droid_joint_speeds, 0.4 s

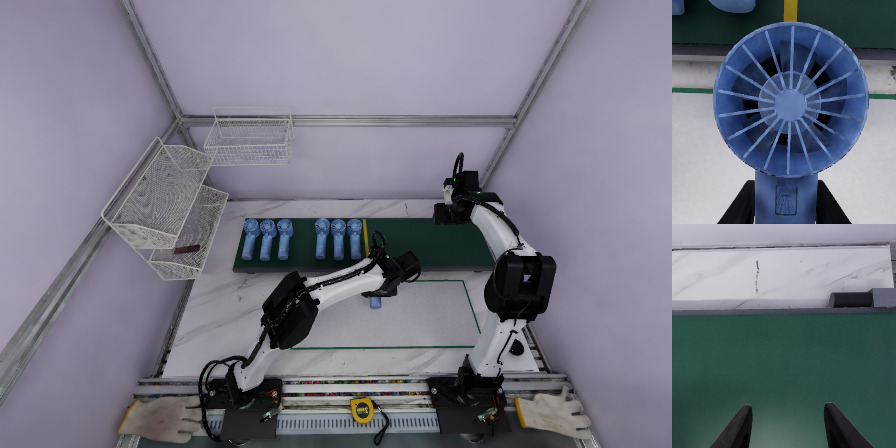R joints -3 111 100 -47 -1 -2, 495 -316 175, 52 0 -85, 0 -100 0, 50. L joints -60 124 107 -64 -18 -60, 274 -67 94, 35 2 -94, 2 -100 -1, 34. Camera -118 64 894, 63 -1 -78, -1 -100 1

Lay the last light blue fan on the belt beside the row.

[0.00, 0.00, 0.00, 0.00, 0.00, 0.00, 0.45, 0.31, -0.19, -0.09, 0.00, 0.07, 0.32, 0.78]
